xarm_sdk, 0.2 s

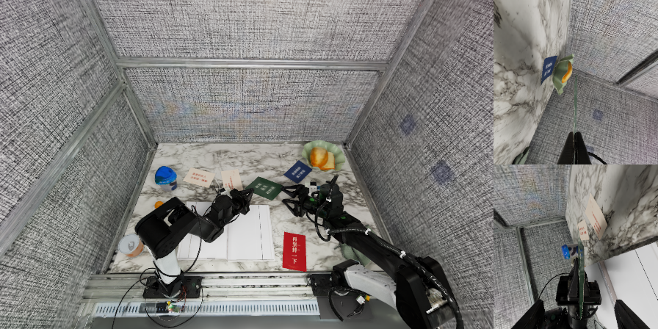R 284 -116 171, 58 75 -33, -30 -18 -94, 63. L 332 14 131, 75 -65 -12, 28 16 95, 1. Camera -141 52 868, 64 -2 -77, -2 -100 2
right.set_servo_cartesian([284.3, -116.4, 170.7, -109.2, 6.9, -40.3])
right.set_gripper_position(579)
left.set_servo_cartesian([331.7, 14.1, 130.6, 97.1, 17.5, 51.5])
left.set_gripper_position(8)

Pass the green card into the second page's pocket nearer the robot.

right.set_servo_cartesian([285.7, -116.5, 176.0, -107.8, 6.0, -40.1])
right.set_gripper_position(572)
left.set_servo_cartesian([330.8, 16.2, 135.6, 96.0, 18.0, 51.4])
left.set_gripper_position(0)
